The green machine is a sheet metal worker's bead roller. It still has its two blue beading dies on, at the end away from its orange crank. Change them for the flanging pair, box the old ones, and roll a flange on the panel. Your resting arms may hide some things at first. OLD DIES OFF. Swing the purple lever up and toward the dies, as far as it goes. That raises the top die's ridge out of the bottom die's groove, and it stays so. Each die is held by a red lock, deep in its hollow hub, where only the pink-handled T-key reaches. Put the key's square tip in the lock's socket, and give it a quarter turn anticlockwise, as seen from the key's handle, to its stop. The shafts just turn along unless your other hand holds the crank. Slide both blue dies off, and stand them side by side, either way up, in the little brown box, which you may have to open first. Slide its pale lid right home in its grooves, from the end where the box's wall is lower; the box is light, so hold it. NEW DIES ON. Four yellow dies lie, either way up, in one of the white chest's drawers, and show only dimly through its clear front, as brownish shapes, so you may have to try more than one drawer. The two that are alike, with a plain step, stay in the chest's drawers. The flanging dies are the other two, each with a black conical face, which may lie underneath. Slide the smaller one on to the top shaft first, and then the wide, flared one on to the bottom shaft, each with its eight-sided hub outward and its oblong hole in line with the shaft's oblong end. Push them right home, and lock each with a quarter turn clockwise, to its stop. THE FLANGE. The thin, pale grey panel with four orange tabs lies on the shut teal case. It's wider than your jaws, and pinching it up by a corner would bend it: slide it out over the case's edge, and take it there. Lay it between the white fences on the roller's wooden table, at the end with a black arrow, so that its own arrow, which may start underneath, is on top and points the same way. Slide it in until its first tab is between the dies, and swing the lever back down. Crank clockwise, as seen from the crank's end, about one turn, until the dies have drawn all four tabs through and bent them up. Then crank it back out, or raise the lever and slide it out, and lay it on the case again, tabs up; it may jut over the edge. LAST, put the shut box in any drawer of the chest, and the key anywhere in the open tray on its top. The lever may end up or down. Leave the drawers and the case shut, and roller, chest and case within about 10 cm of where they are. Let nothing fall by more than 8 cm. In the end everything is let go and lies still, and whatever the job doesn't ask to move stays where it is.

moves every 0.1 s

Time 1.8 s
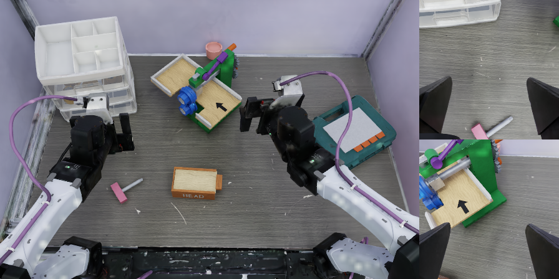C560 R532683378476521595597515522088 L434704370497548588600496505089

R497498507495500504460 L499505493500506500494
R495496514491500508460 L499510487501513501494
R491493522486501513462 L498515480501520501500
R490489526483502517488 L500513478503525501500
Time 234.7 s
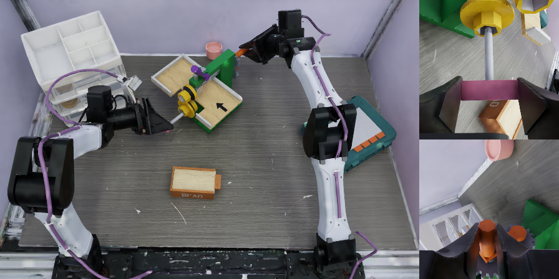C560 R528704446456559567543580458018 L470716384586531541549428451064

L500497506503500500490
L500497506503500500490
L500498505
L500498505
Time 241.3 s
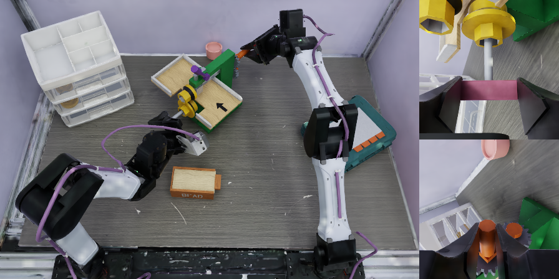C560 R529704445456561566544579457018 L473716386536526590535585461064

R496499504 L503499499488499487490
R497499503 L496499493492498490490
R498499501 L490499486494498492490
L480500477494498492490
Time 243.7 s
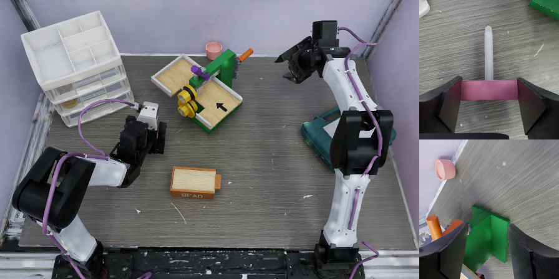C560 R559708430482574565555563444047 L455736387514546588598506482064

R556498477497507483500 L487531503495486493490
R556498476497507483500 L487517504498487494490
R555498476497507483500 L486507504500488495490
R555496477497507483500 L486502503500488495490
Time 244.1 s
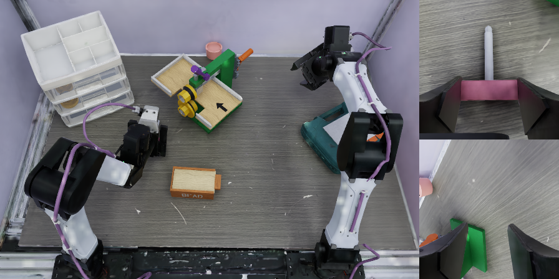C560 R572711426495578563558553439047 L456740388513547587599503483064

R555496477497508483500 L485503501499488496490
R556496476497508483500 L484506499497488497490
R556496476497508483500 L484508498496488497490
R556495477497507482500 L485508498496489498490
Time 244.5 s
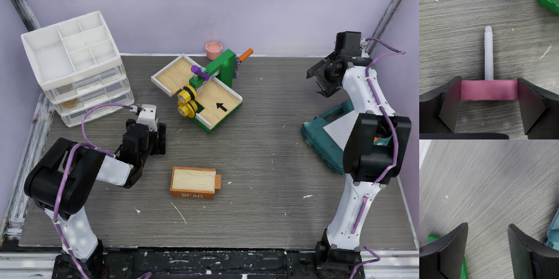C560 R585715421509580559560543432047 L455739389511545588599501488064

R556494479498507482500 L488508497496492498490
R556494479498507482500 L492508496496495499514
R556493479498508482500 L496506497497498500507
R556492480498508482500 L499505497498499501519
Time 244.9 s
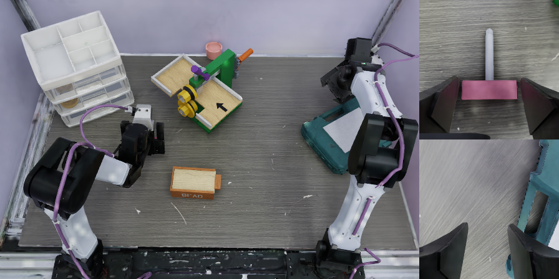C560 R598719416523581554560532427047 L452741389506547588600499494073

R556491480499508482500 L500503498499501501510
R556491480499508482500 L501493495499501501509
R557491479498508482500 L501482492
R557490479498508481500 L501472490
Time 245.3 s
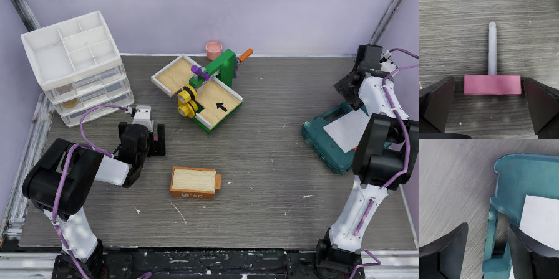C560 R611722412536579550559522422047 L451741387505550587600500495083

R557490479498508481500 L502463489
R556492478497508481500 L503471493
R556491478497508482500 L503485494
R555490479498508482500 L504497496
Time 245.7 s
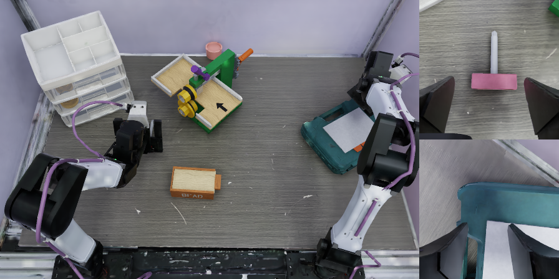C560 R624724408549574545557512418047 L450733386504548588600500496083

R551492479498508483500 L504499497
R542493481497506485500 L505496499
R529496482498505488500 L506495500
R519499484498504490500 L506494500
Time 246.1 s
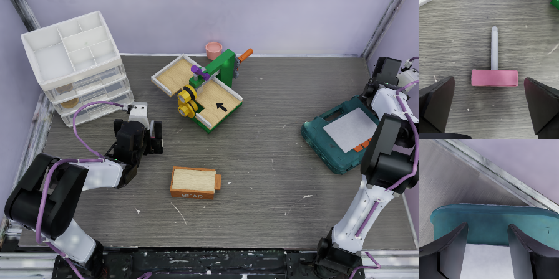C560 R632726405558570542554505416047 L450734385504550587600500495083

R513503483498504492500 L505494501
R512499485499504492500 L502494501
R509495486499503494500 L501494502
R504497485498503495500 L500495502
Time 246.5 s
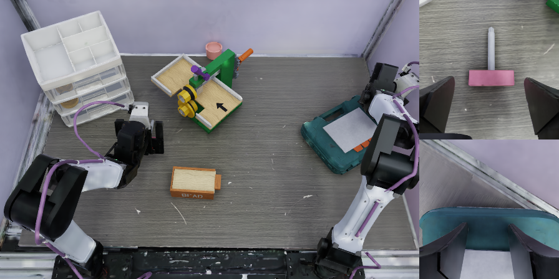C560 R634728403562566542553504415047 L451733385505549587600500494083

R501498483497503497500 L500497501
R499500482496503497500
R497501481495502497500
R497502481495502498500
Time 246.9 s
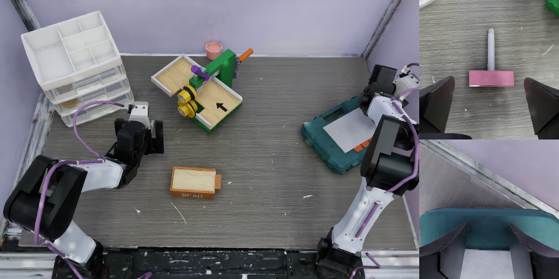C560 R633728403564564542552504415047 L451732385505549587600500494083

R497502482495502499500
R498502483495502499500
R499502484494502500500
R499502484494502500500
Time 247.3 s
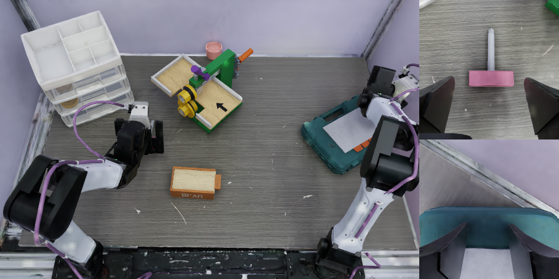C560 R633728402564564543552504415047 L451732385505548587600500494083

R499502484494501500500
R499502484494501500500
R499501486495501500500
R500501491496501500500
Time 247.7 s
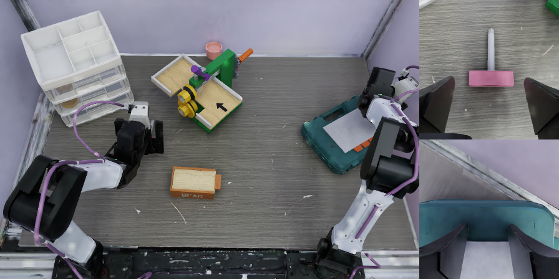C560 R633728399564566539551501414047 L451732385505548587600500494083

R501500496
hold
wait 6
R500501501 L509487501502499496500
R499502500 L518475502503498493500
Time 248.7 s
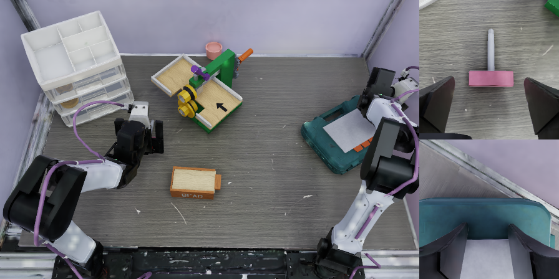C560 R633728398565566538551500414047 L452731385506548588600499494083

R498503500 L523468503504498491500
R497504499 L526462503504496489500
R496505499 L523463500503495488500
R496506498 L522465497501494488500
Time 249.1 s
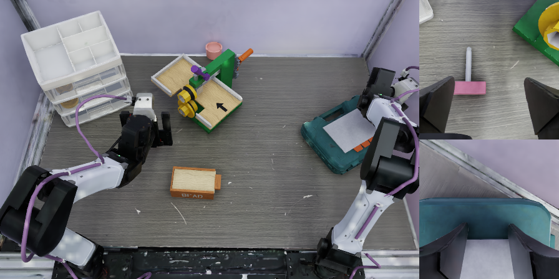C560 R633728398565566538551500414047 L461719385511541591599490493083

R496506498 L516475497500494490500
R496506498 L515474496500494490500
R496506499 L514473493499494489500
R496506499 L517467491500494488500
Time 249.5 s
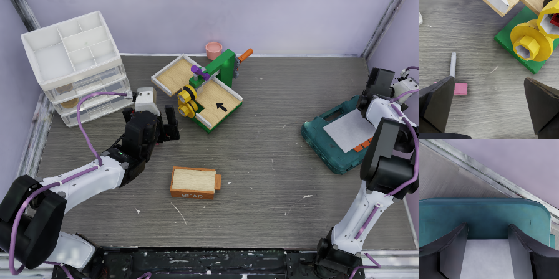C560 R633728398565565538551500414047 L466710384512538592598480495083

R496506499 L514470493500495489500
R496506499 L517472495501495488500
R496506499 L520476496500495488500
R496506499 L525477496500495487500
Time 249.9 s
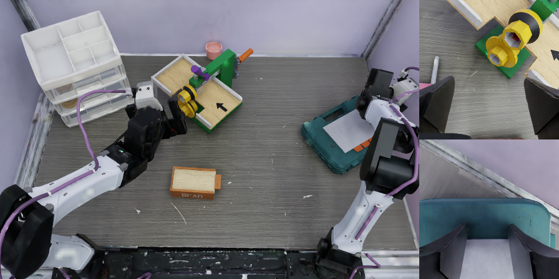C560 R632728398566564538550500414047 L473700382515533593595470495083

R490506496 L531476500501495486500
R483506492 L534480505501494485500
R478506489 L537489511501494485500
R474506488 L540499514500495486500
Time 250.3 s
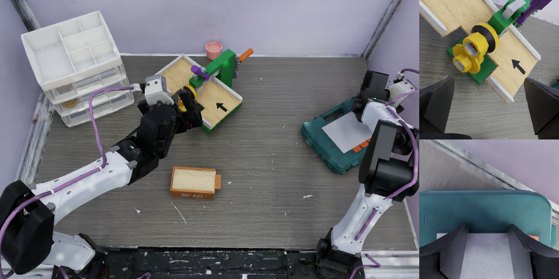C560 R629728396567563539551500414047 L484692383518529594590457496083

R475506488499499503500 L542505515500495485460
R475506488499500503500 L544501515502495484460
R475506487499500503500 L546496514503495482460
R475506487499500503500 L547495512504495482484
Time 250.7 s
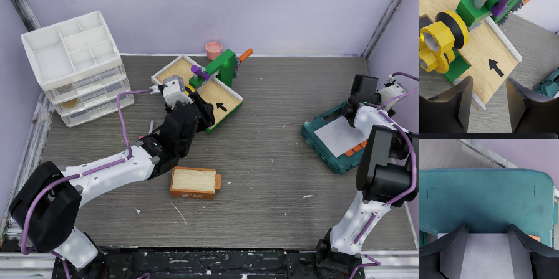C560 R622728393567563540551500414047 L497695385520527594585447497036

R475506487499500503500 L546497510504495481489
R476506487498500503500 L546500509503496482500
R476506487498500503500 L546502507503496481500
R476506486498500503500 L545503506503496481500
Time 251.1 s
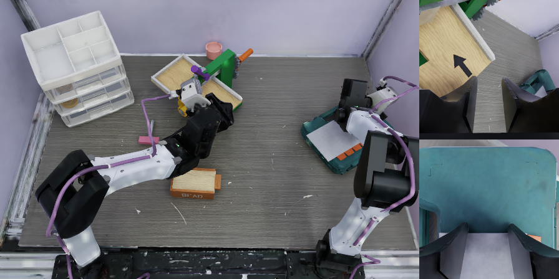C560 R616728391567562540551501414047 L511696387523522595577436496029

R482506488498500504500 L546504503503496481500
R488506492498500504500 L545506501502496481500
R494506495498501504500 L545507499502496481500
R496506496498500503500 L544508497501497481500
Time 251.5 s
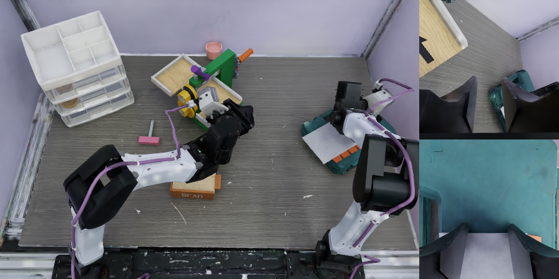C560 R613728389567563540551501414047 L526699386525516595567426495029

R496506496498500503500 L543511495501497481500
R496506496498500503500 L542512493501497481500
R496506496498500503500 L541514491500497481500
R496506496498500503500 L540516489500497481500
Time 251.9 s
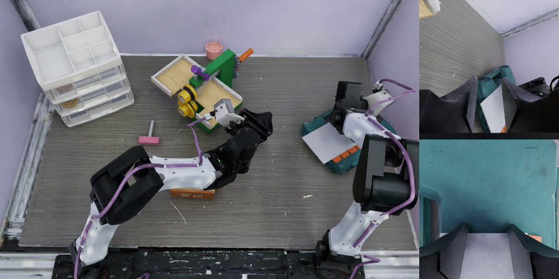C560 R613728389567563540550502414047 L539703382527512595555416495029

R496505497497499502500 L538517487499498481500
R496506497497499502500 L537519485499498481500
R497506497497499502500 L535521483499498481500
R497505497497499502500 L535522482499498481500
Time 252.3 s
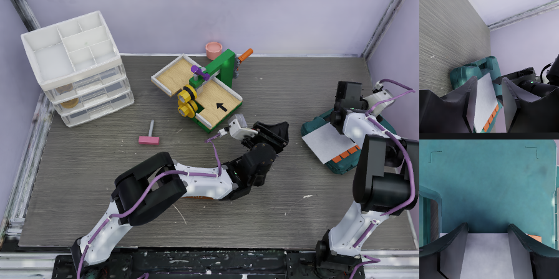C560 R613728389567563540550502413047 L551708377529508595541409495029

R497505497497499502500 L533524480499498481500
R497505497497499502500 L531525479498498481500
R497505497497499502500 L528526477498499481500
R497505497497499502500 L526527476497499481500
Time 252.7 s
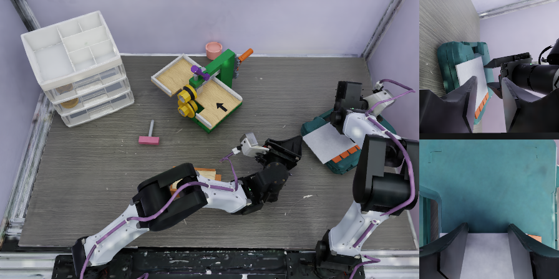C560 R613728389567563540550502413047 L561715370531504595526404496029

R497505497497499502500 L524528474497499481500
R497505497497499501500 L522529474497499481500
R497505497497499501500 L514522482498499486500
R497505497497499501500 L511523485497499487500
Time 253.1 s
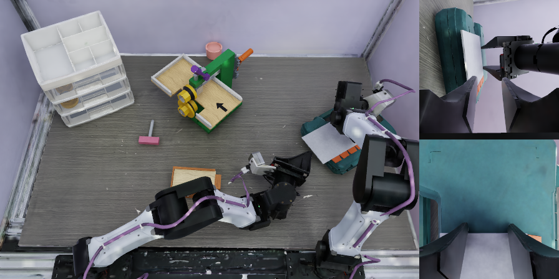C560 R613728389567563540550502413047 L568722361533501594512401497029

R497505497497499502500 L510521488497499488500
R497505497497499502500 L511521488497499487500
R497505497497499502500 L508522491498499491500
R497505497497499501500 L507522497498499495500
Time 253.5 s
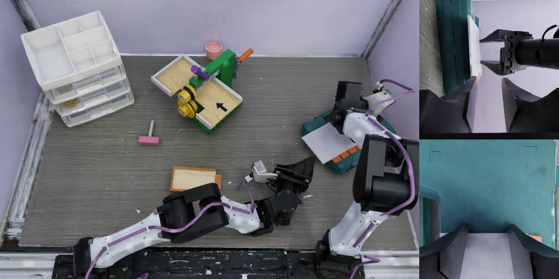C560 R613728389567563540550502413047 L571725359533499595502400498029

R497505497497499501500 L505517504499499497500
R497505497497499501500 L505514510
R497505498497499501500 L504515510
R497505498497499502500 L503518510
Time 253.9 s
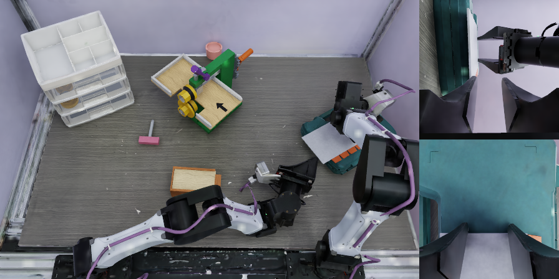C560 R613728389567563540550502413047 L573725359533497595498400498029

R497505498497498502500 L501520512
R497505498497498502500 L501521514
R498505498497499501500 L501522514
R498505498498499501500 L501522511498500502500
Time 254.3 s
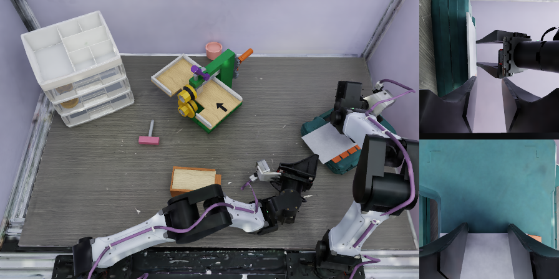C560 R613728389566563539550502413047 L574725362531496595496400497029

R498505498498499501500 L500522507498501503500
R498505498 L500522505498501503500
R498505498 L500521504498501503500
R498505498 L500521504498501503500
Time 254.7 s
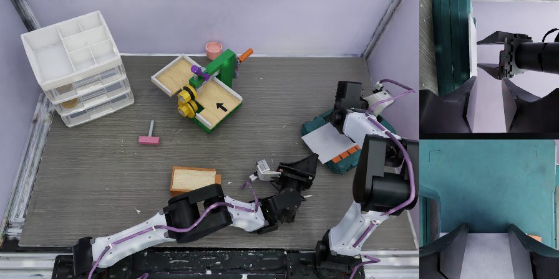C560 R613728388566564539550502413047 L574726362532497595496400498029

R498505498 L500519504498501503500
R498505498 L500513504498500503500
R498505498 L500504502
R498505498 L501498500
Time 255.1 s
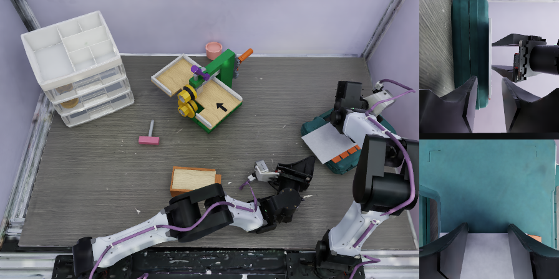C560 R613728388566564539550502413047 L573732363532500595500400500029

R498505498 L501496499
R498505498 L501496499
R498505498 L501496499
R498505498 L500497499
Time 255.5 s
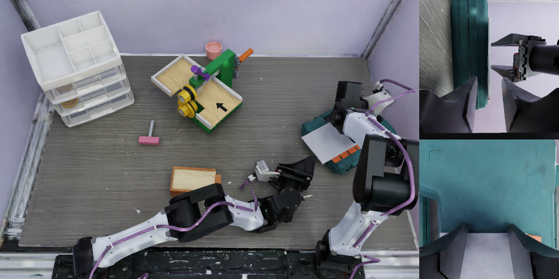C560 R613728388566564539550502413047 L574731363532500595499400500029

R498505498 L500497499
R498505498 L500498499
R498505498 L500498499
R498505498 L500498499
R498505498 L500497499
R505500502 L502498507500500499492
R513494505 L504498515501500499492
R515480507 L507498521501500500494
R516465509 L506504527
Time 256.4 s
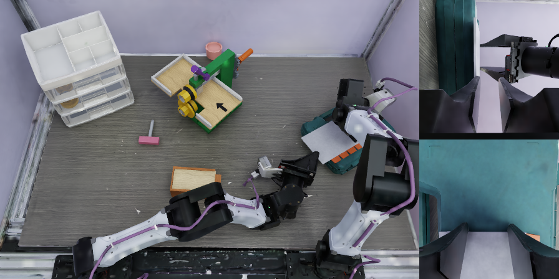C560 R612728388563568537551500414047 L576727366532497595495400499022

R516466509 L503513522499500504500
R516457502505500495500 L502517521499501505500
R518450493508501494500 L504518518499501505500
R519447494511502493500 L505517514499502504500
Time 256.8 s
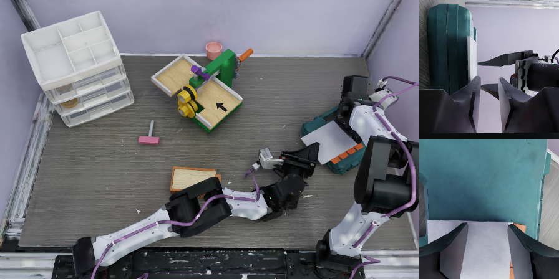C560 R612725383559574532553494416047 L577726372531497595494400498022

R520441489512503492500 L503518511499501504500
R519443485512503491500 L500520507499501505500
R518455490510503491500 L499520505499501505500
R517457487510503491500 L499520503498501505500
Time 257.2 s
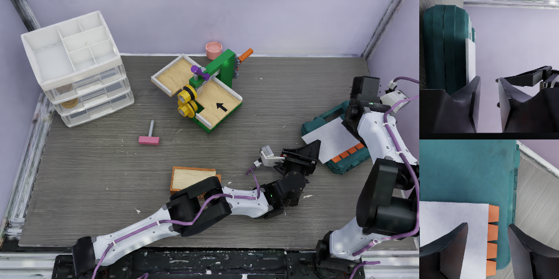C560 R612716375559573533553495415047 L578726374531496595494400498021

R517457487511504491500 L499520503498501505500
R517455481510504491500 L498520504499501505500
R517451479511505490500 L499520503499501505500
R515451480510506488500 L498519503499500505491
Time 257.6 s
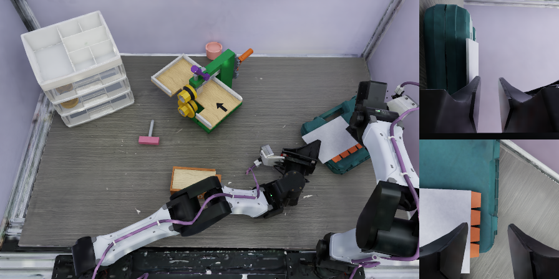C560 R611710366560573533552495415047 L578727374532497595494400498020

R512454479509507487500 L498517502499500505491
R514463488508507488500 L498513502499499504482
R517469497509507488500 L498506501499499503488
R517474506510506489500 L498504501500499503495
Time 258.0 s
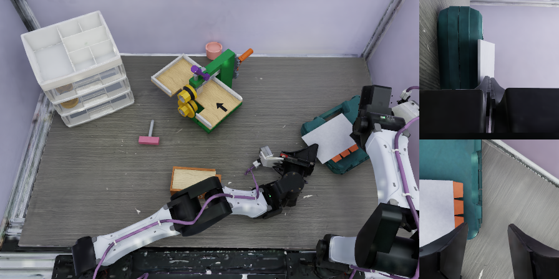C560 R611706359562573529551492414047 L578730374533498595497400499000

R517475511511505489500 L498502501
R517474513512505489500
R517473514512504489500
R516474515512504490500
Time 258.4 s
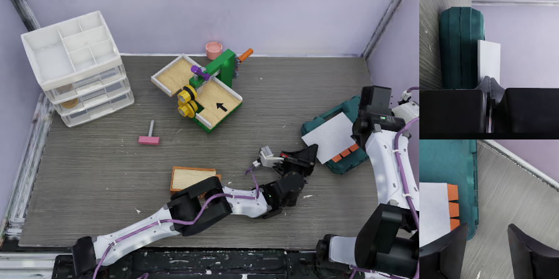C560 R612705358564571528549490413047 L578730374533499595498400499000

R513476515512503492500
R511481515510502494500 L497491497
R508486513508501496500 L496481493
R505490511506501497500 L494467488
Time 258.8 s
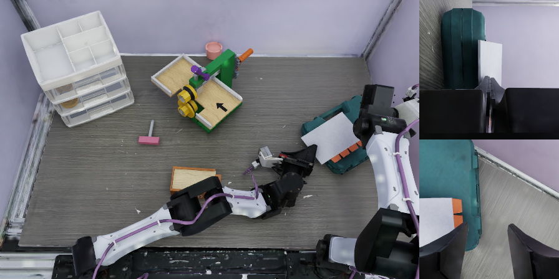C560 R614701360569565532546494412047 L576731374532499595500400499000

R503492508504500499500 L495453483
R502495505 L498451484
R500498502 L503459489501501494500
R499502500 L507472494501501492500
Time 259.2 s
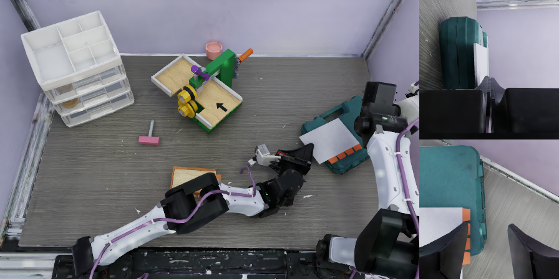C560 R615699362570563534546496411047 L574728373531503595506400501000

R498504499 L509484496502501492500
R498504499 L510488499502501491500
R498503499 L510480495502502490500
R498503499 L508472490502502490500
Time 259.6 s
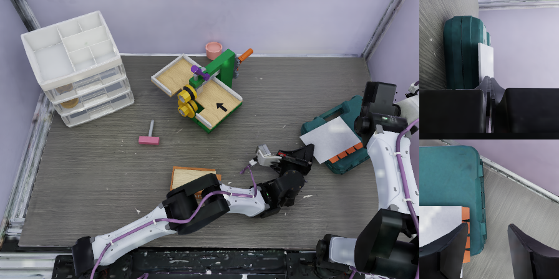C560 R615699362570563534546496411047 L574729374530503595506400501000

R498503499 L505457491504501497500
R498503499 L504443493506500503500
R498503499 L503435499508500511500
R499503499 L504430504510500515500
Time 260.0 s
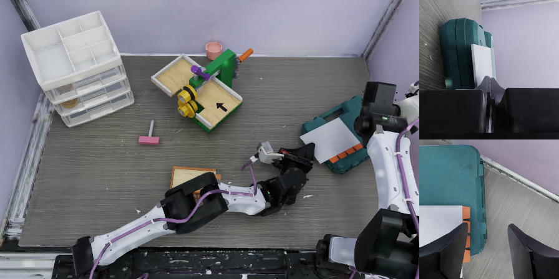C560 R615699362570563534547496412047 L574727374530505595519402499000

R499503499 L502427509511499516500
R499502499 L501426514512498516500
L502430512510499508500
L500425512510499508500
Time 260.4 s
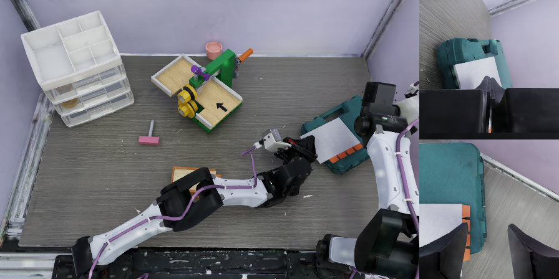C560 R615700362569564534547496412047 L573722378528506596543410493000

L499421511511499509500
L501424507509500504500
L503426503508500497500
L500425505509500499500
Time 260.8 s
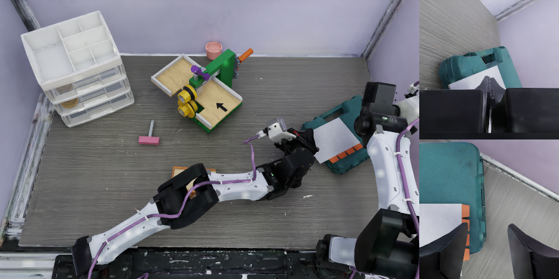C560 R615700362569564534547496412047 L572718381527507596558419490000

L497421508510500504500
L498423507509500501500
L499424505508500495500
L502429500507500489500
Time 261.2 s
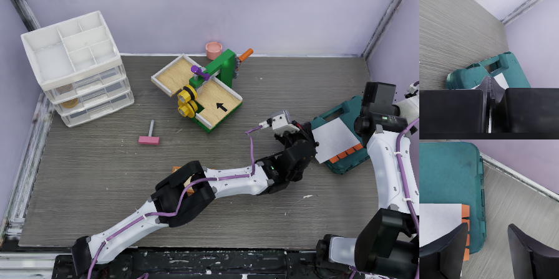C560 R615700362569564534547496412047 L570714384525507597568428488000

L500427501508500495500
L496421505510500502500
L497420505509500500500
L498423503508500495500
